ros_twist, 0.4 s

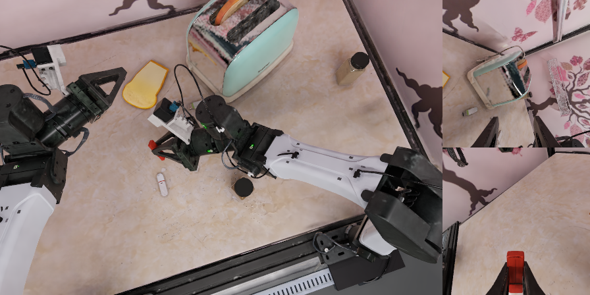R 332 87 146, 23 89 -40, 80 -40 -44, 16. L 460 115 251, 53 -82 -21, -27 -40 88, 37. Camera 164 7 750, 21 -8 -97, -30 -95 1

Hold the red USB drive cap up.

right_twist: {linear: {x: -0.021, y: 0.089, z: -0.051}, angular: {x: -0.87, y: -1.00, z: 0.94}}
right_gripper: {position: 0.000}
left_twist: {linear: {x: 0.044, y: 0.022, z: 0.011}, angular: {x: 0.24, y: -0.04, z: 0.04}}
left_gripper: {position: 0.039}
